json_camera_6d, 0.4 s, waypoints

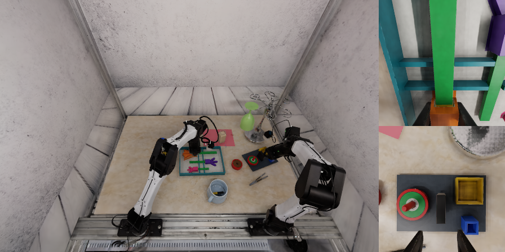R 453 158 912, -15 31 94, 93 -27 24, 41. L 34 167 998, 4 66 75, 3 75 -66, 26. Camera 886, 0 -67 -74
{"right": {"position": [0.453, 0.158, 0.912], "rotation": [-0.333, -0.909, 0.251, 0.931, -0.275, 0.242], "gripper": 0.041}, "left": {"position": [0.034, 0.167, 0.998], "rotation": [0.999, -0.049, -0.011, 0.029, 0.751, -0.660], "gripper": 0.026}}

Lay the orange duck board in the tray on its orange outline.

{"right": {"position": [0.453, 0.157, 0.912], "rotation": [-0.332, -0.909, 0.251, 0.931, -0.274, 0.241], "gripper": 0.042}, "left": {"position": [0.035, 0.171, 0.999], "rotation": [0.999, -0.044, -0.012, 0.025, 0.749, -0.663], "gripper": 0.000}}
